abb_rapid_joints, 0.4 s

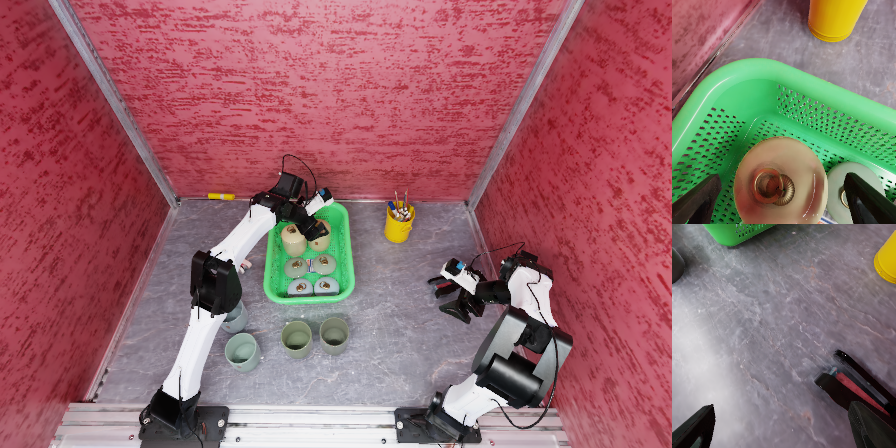R joints -33 94 68 -67 -40 -94, 290 -368 136, 31 56 -77, 87 -50 -1, 88. L joints -23 147 142 -50 23 31, 548 3 123, 33 -56 -76, -87 -49 -2, 88. Camera -96 -51 923, 62 0 -78, 1 -100 1
T_ROB_R: MoveAbsJ [-33.4,94.4,68.1,-66.9,-40.4,-94.1], vmax, fine, tool0;
T_ROB_R: g_MoveTo 87.8;
T_ROB_L: MoveAbsJ [-22.7,146.8,141.6,-49.9,22.9,30.6], vmax, fine, tool0;
T_ROB_L: g_MoveTo 87.7;

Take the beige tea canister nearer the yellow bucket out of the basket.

T_ROB_R: g_MoveTo 88.6;
T_ROB_L: MoveAbsJ [-22.6,149.5,138.8,-46.9,22.8,30.1], vmax, fine, tool0;
T_ROB_L: g_MoveTo 88.6;
